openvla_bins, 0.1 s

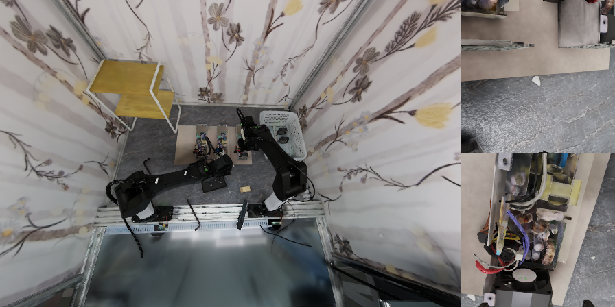R 92 -34 839, -8 23 97, 97 -20 12, 58. L -14 88 806, 41 4 91, 90 -18 -40, 0. Camera 856, 8 -38 -92

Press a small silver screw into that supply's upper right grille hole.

128 110 136 134 115 109 59 128 128 128 128 128 128 0
